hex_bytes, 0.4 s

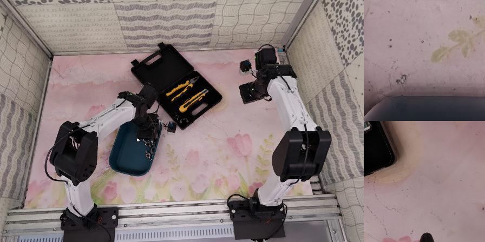R 251 785 424, -8 97 24, 95 1 30, 0. L -106 886 296, 29 94 -18, -18 -13 -98, 17. Camera 924, 0 92 38, 100 0 0

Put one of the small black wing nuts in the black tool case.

800800800800800800FFF7F58038017EA801804D19
